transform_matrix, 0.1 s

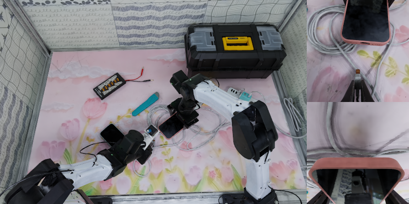R 322 -65 47, -16 20 -97, -80 -60 1, 73. L 232 61 34, 45 -51 -73, -74 -67 1, 8. Camera -18 42 921, 44 0 -90, -3 -100 -1
right matrix: 0.580 -0.799 -0.159 0.322 -0.773 -0.601 0.201 -0.065 -0.257 0.006 -0.967 0.047; gripper: 0.073
left matrix: 0.496 -0.742 0.451 0.232 -0.534 -0.670 -0.515 0.061 0.685 0.014 -0.729 0.034; gripper: 0.008

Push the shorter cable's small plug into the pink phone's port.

right matrix: 0.580 -0.799 -0.160 0.322 -0.773 -0.601 0.201 -0.065 -0.257 0.007 -0.967 0.047; gripper: 0.058
left matrix: 0.422 -0.787 0.451 0.246 -0.524 -0.617 -0.587 0.039 0.740 0.011 -0.673 0.054; gripper: 0.000
